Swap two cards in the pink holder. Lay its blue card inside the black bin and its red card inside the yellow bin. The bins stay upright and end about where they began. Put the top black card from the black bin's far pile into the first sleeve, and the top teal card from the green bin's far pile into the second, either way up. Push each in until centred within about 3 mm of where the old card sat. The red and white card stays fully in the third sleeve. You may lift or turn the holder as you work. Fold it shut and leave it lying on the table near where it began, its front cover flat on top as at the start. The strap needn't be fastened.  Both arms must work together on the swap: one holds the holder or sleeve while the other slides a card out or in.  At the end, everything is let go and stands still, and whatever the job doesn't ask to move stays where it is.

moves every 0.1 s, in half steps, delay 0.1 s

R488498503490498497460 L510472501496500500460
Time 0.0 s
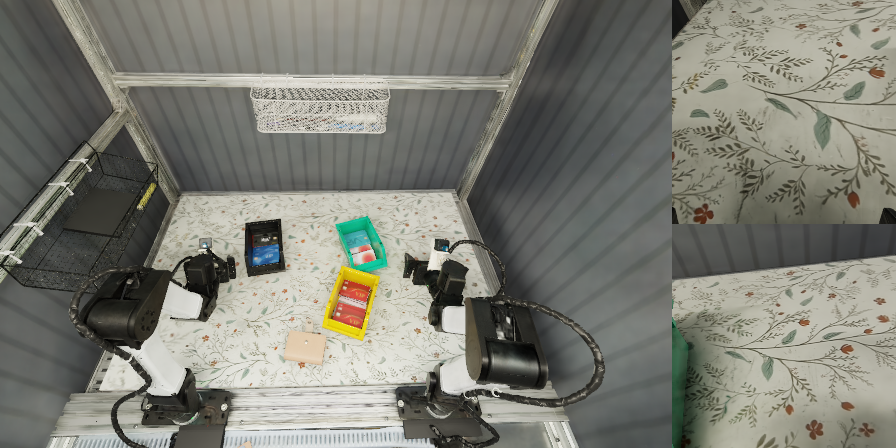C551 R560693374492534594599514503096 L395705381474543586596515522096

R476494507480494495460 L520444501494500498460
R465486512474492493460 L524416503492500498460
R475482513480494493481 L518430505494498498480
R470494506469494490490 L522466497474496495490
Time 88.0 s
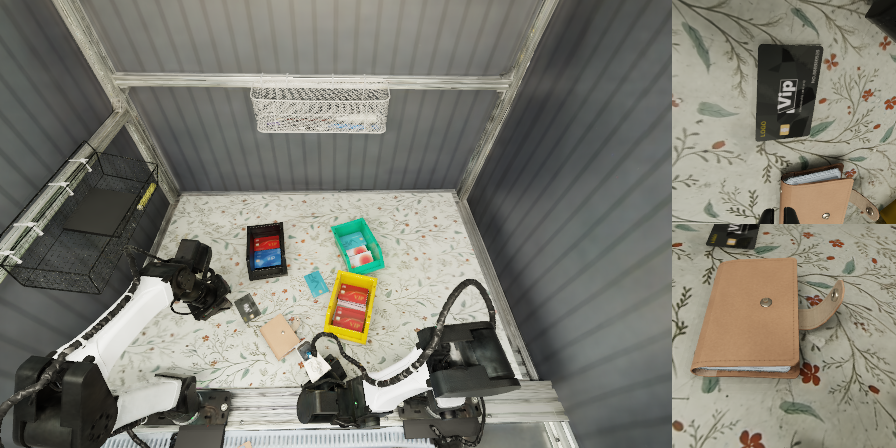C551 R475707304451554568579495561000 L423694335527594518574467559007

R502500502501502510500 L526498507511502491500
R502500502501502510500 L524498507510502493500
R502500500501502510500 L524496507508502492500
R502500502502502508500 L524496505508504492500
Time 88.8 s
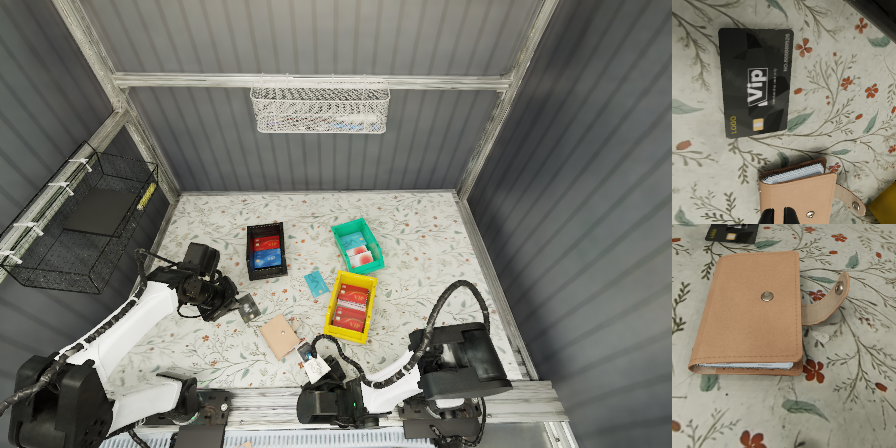C551 R475709304450554568579496561000 L428696336532592521573462556007

R504494500502500508500 L506494502
R504494500502500508500 L504494502
R502494500502500508500 L504494502
R498490500502500506500 L504496500
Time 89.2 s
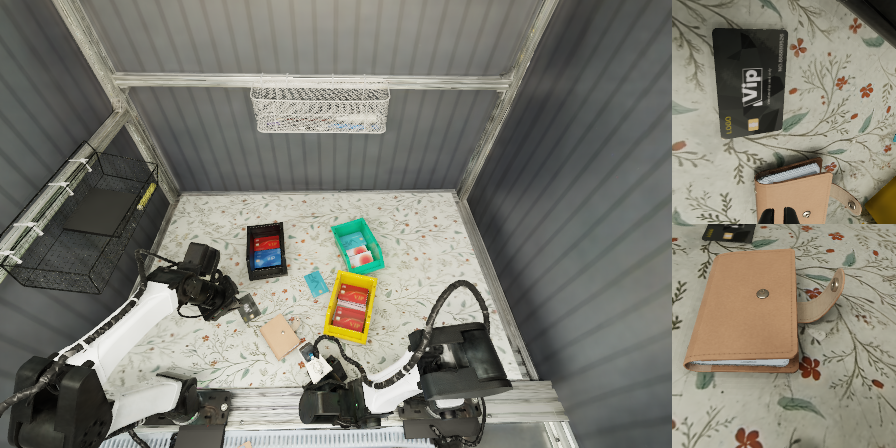C551 R476709304450553568580497561000 L428695336533592522573461556007

R496490500
R498492500
R498494500
R500496500
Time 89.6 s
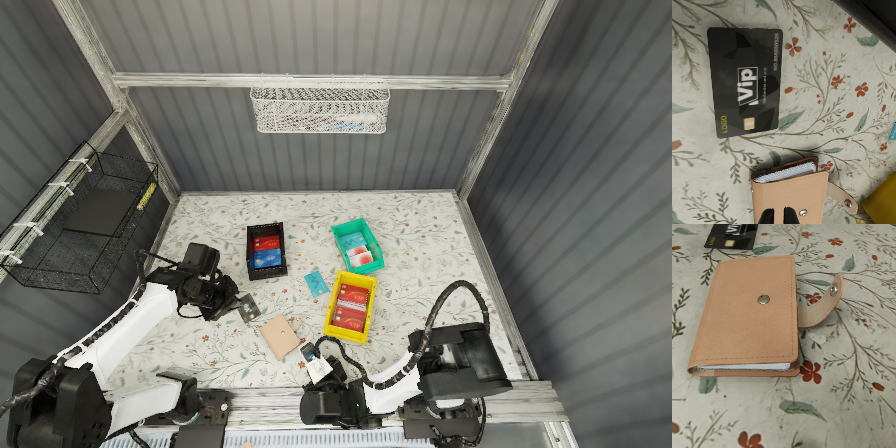C551 R475708304449552569580498560000 L429695336533591523573460556007

hold
hold
hold
hold
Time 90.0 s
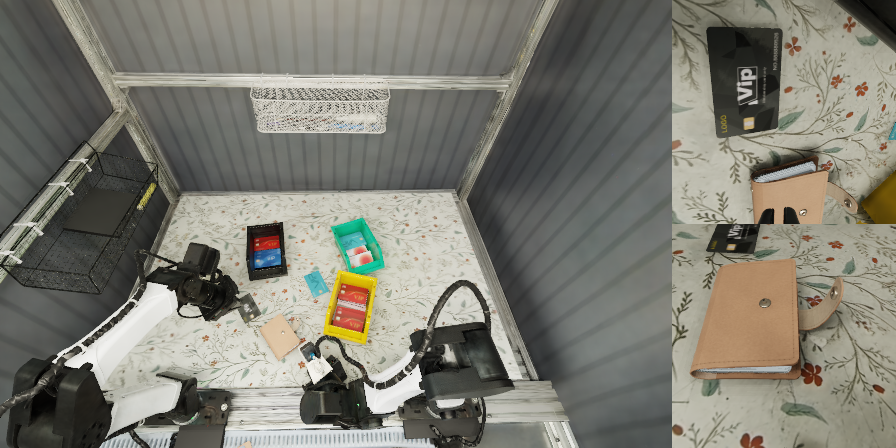C551 R475708304449551569580499560000 L429695336533591523573460555007

hold
R489512513
R477522525
R468532532
R462538532498496500500
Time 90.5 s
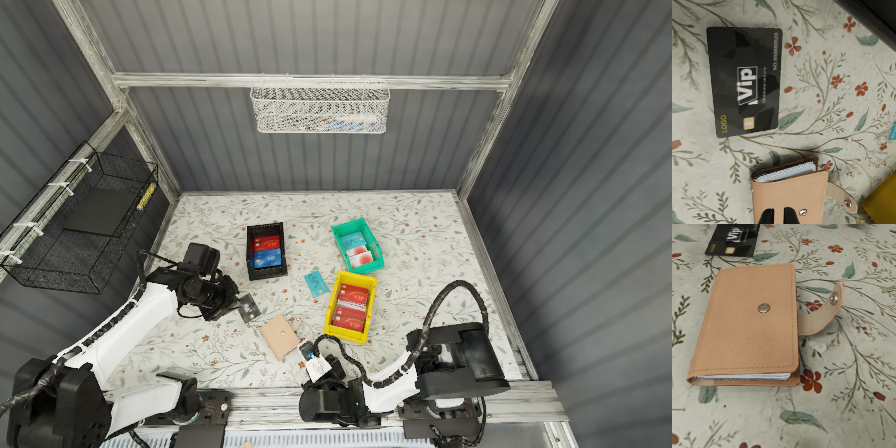C551 R475709306450551570580497560000 L429695336533591523573460555007

R459526522496494504500
R455516513496492508500
R457508514496494508500
R459506518496494506500
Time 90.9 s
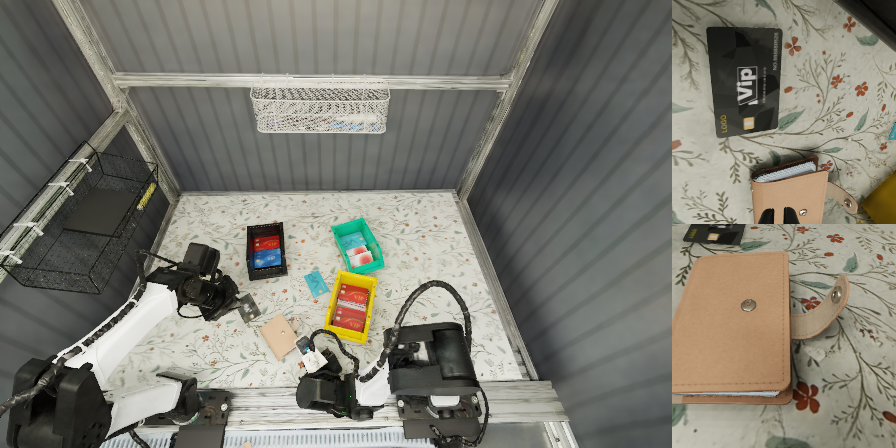C551 R472714310450551570580495560000 L429695336533591523573460555007

R461504520496496506500
R463504518496496504500
R469504510496496504500
R478502505496496502500
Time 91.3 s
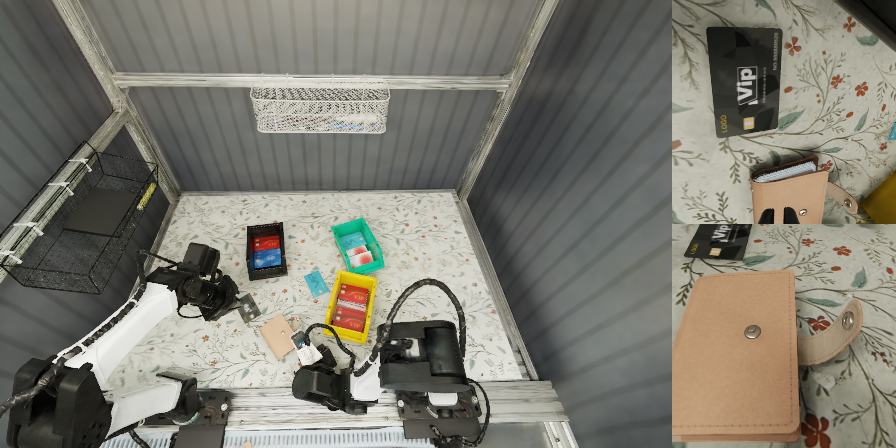C551 R469713313449551570580497560000 L429695336533591523573460555007

R482492501496496502500
R480480501496496502500
R478470499
R474462495
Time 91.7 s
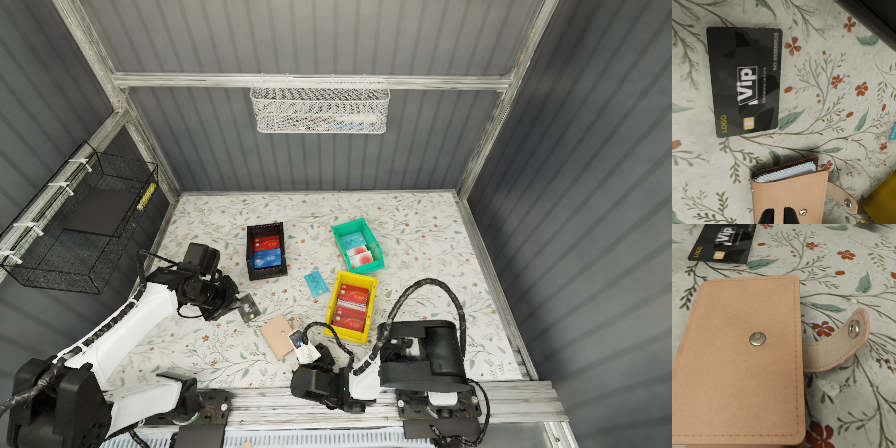C551 R468712313449551569579497561000 L429695336533591523573460555007

R474464493
R477470489
R477474487
R475474483
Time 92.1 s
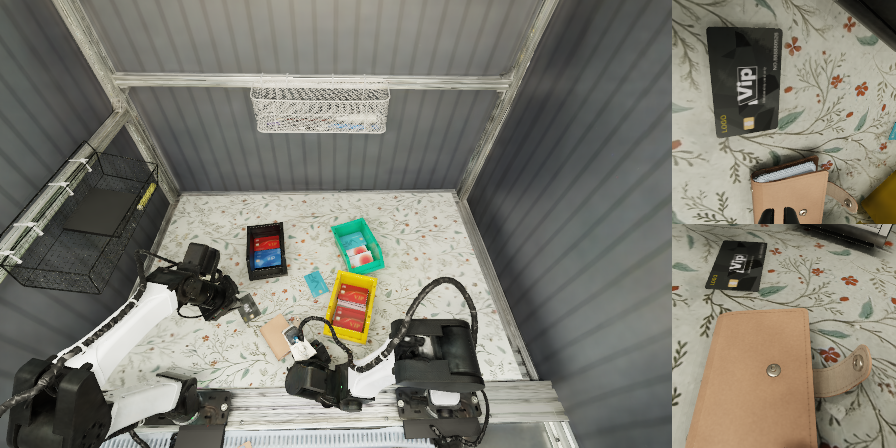C551 R465706313448550569579498561000 L429695336533591523573460555007

R480482491496492500500
R490490499496484500500
R495504516496474500500
R495518526496466500500
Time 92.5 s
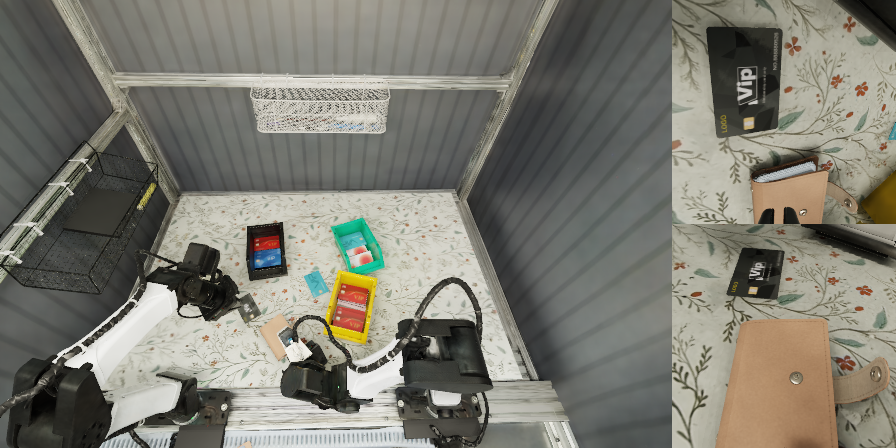C551 R463704311446551567576497564000 L429695336533591523573460555007

R471506516496470502500
R442484493498476506500
R422470468498482508500
R416466457498488506500
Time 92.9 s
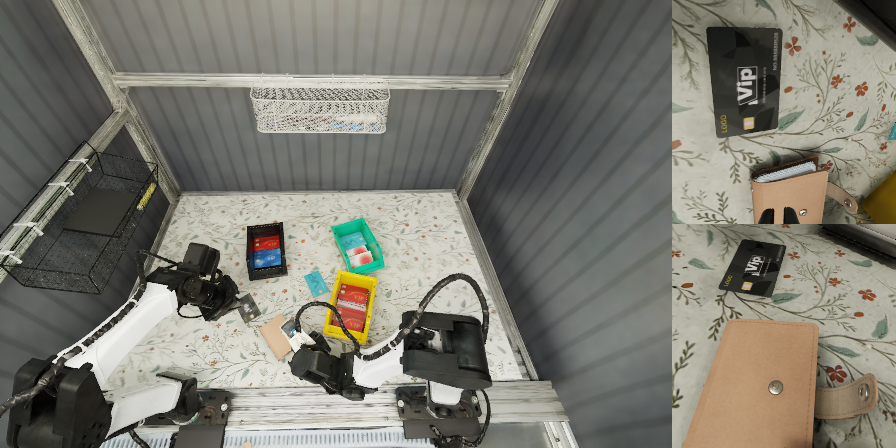C551 R463704315441552562571497571000 L429695336533591523573460555007

R425486452496492502500
R438508454496498496500
R446530461496502494500
R448540463496502494500
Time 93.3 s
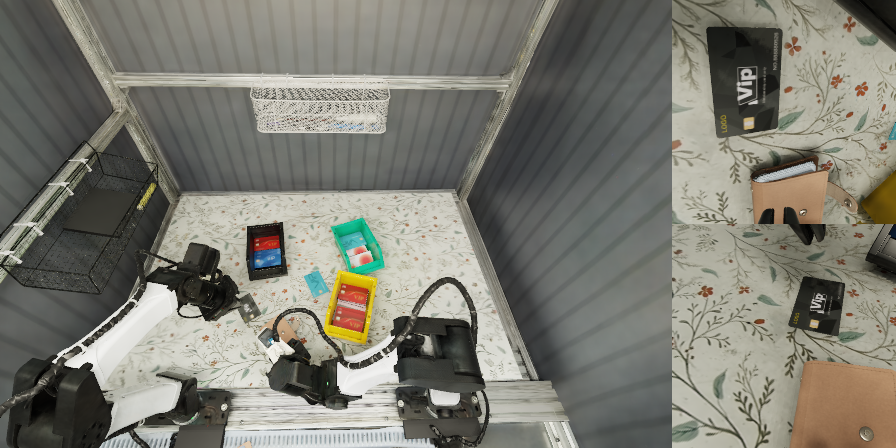C551 R450699307435549558566499575000 L429695336533591523573460555007

R454544469496504496500
R459542476
R465538480
R477526489
